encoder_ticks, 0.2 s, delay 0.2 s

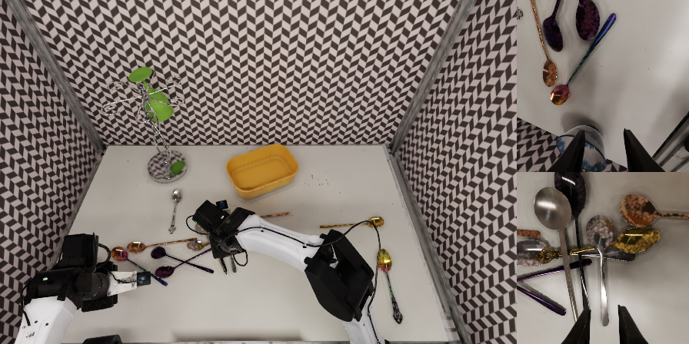R joints 54 116 91 -48 11 36, 293 43 69, 31 11 -94, 28 -96 -2, 27. L joints 7 47 39 -63 -2 88, 168 330 104, 30 7 -95, -94 -16 -31, 38. Camera -88 -41 889, 62 0 -78, 0 -100 0
2659,3369,3082,1504,2171,2458,27,2123,2587,2493,1330,2026,3045,38

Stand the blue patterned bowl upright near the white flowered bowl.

2663,3404,3087,1514,2188,2447,28,2400,2626,2483,1358,2089,3252,38
